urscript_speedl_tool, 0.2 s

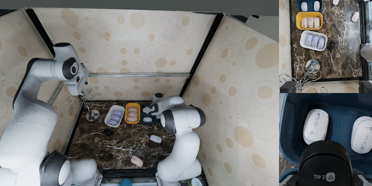R 194 1009 620, 3 100 2, -19 -1 98, 58. L -345 530 500, 0 100 0, -1 0 -100, 78. Camera 1128, 2 75 66, 100 -3 0

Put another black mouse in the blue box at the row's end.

speedl(in_tool([-0.117, 0.026, 0.000, 0.01, -0.02, 0.23]), a=5) # right
rq_move(196) # right
speedl(in_tool([0.000, 0.000, 0.000, 0.00, 0.00, 0.00]), a=5) # left
rq_move(0) # left
